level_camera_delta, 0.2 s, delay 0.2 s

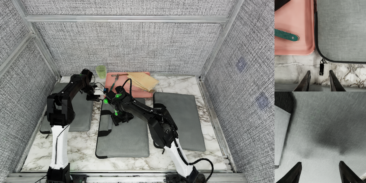R -86 819 425, -4 100 4, 89 2 46, 64. L -273 853 625, 29 95 14, 2 14 -99, 31. Camera 887, 0 78 63, 100 0 0

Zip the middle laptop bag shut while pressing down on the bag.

R507524496495500496501 L503508500502499500499
